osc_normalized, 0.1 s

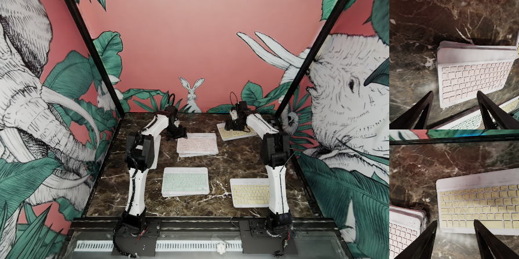R 555 -183 67, 41 22 -89, 13 -97 -18, 65. L 464 138 69, 14 -33 -93, 2 -94 34, 78. Camera -132 60 869, 64 -1 -77, 0 -100 1

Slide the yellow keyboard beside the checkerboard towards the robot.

[0.050, -0.057, -0.016, -0.019, -0.059, 0.007, -0.41, 0.000, 0.000, 0.000, 0.000, 0.000, 0.000, -0.70]
